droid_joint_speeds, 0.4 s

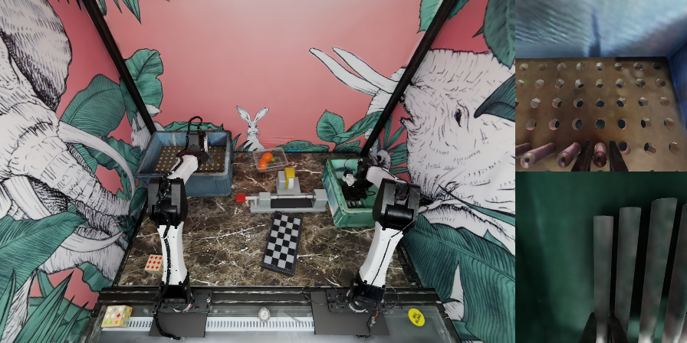R joints -14 125 91 -53 -10 -15, 417 -382 18, 10 14 -99, 1 -99 -14, 11. L joints 0 128 105 -22 -2 -1, 603 296 125, 71 1 -70, 1 -100 -1, 17. Camera -120 43 879, 64 0 -77, 0 -100 0

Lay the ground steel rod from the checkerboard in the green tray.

[0.00, 0.00, 0.00, 0.00, 0.00, 0.00, 1.00, 0.00, 0.00, 0.00, 0.00, 0.00, 0.00, 0.81]
